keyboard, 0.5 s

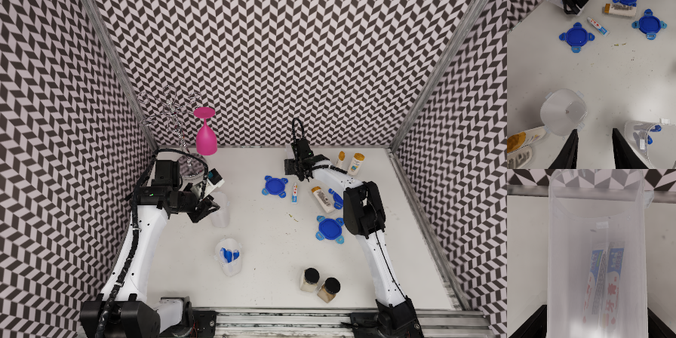R 176 854 705, -4 78 62, 100 0 6, 77. L -135 660 402, 55 74 40, 58 0 -81, 33. Camera 887, -1 78 63, 100 2 0

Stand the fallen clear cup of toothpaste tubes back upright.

R> x13 L> r1
